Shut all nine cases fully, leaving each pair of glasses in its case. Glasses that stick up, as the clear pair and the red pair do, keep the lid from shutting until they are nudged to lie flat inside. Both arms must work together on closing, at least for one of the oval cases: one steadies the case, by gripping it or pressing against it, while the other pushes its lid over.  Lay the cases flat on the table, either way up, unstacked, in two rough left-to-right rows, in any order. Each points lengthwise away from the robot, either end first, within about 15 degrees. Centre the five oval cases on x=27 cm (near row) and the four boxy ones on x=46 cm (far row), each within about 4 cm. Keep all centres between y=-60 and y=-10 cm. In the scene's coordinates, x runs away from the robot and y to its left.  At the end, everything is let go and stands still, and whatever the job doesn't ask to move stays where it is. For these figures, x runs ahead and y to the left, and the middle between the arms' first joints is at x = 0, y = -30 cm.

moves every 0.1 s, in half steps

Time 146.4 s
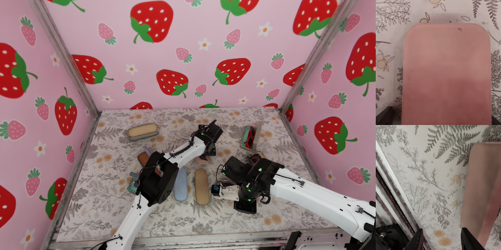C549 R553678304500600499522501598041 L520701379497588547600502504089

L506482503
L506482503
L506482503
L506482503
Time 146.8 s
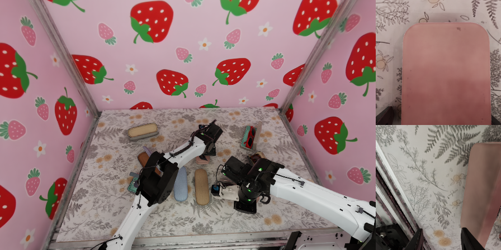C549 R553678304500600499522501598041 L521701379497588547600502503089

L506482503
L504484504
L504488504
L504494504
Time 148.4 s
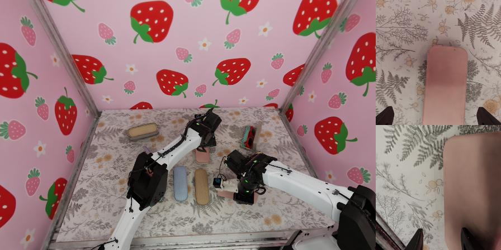C549 R557688316500600499526501597041 L517679378502587550599491513089

R501512556508490517509 L446480463488466481492
R495508559508488525509 L446492459486462477492
R494506547506492524505 L459504464486470483495
R493508537504492522539 L451498464490466479492
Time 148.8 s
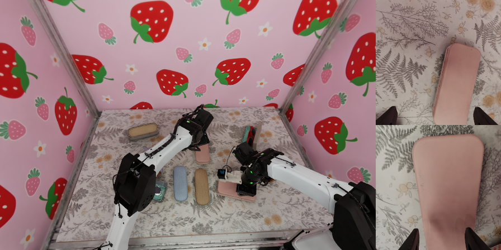C549 R559689324492600503526499597058 L510674373503588548594482528080

R486508525502490522539 L444496461490462477492
R487508515502492518520 L429508448487456473488
R491508507499494512500 L423508453489452469492
R490508499499494508500 L426512455491452469489
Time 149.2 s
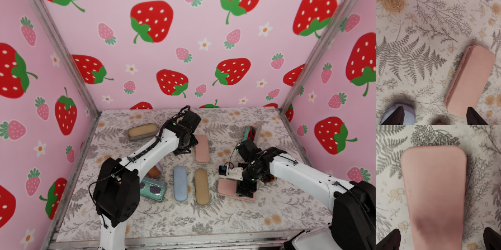C549 R559689328486599505524499597088 L498672365504589545584473547065

R491508493496494504500 L430516454491452467493
R493508493496496504500 L432518454489452467489
R493508493496496504500 L432520454489452467492
R495508492 L432518454489452469490
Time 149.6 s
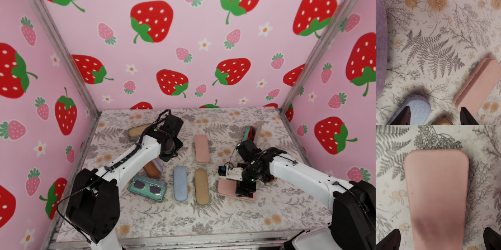C549 R558689328484599504522499597088 L486672359507590544568464564053

R497506494 L436520454487454471494
R500502496 L457520466488468477500
R500500500 L463520469488472479500
L467524469488474481500
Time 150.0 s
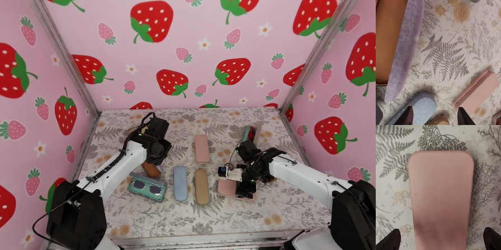C549 R558690327483598503521501598088 L476671354510590543549458576048

L467528465486474483500
L469524469489478487500
L476522474489482489492
L480524476489484491492
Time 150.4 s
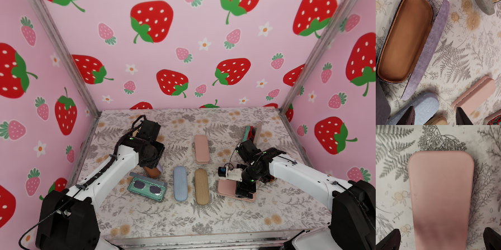C549 R558690327483598503521501598088 L471671351511590543538456582042

L482526478489486491500
L484526477489488491500
L484526477489488493500
L488524481489490493500
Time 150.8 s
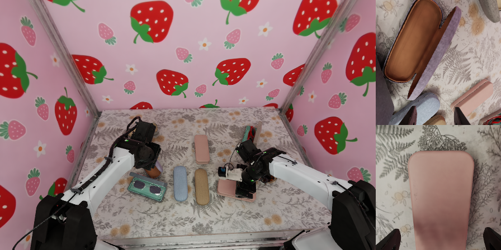C549 R558690327483598503521501598088 L469671349512590543532456584040

L488524481489490495500
L490526481489492495500
L492526483490494497500
L495526484490496497500
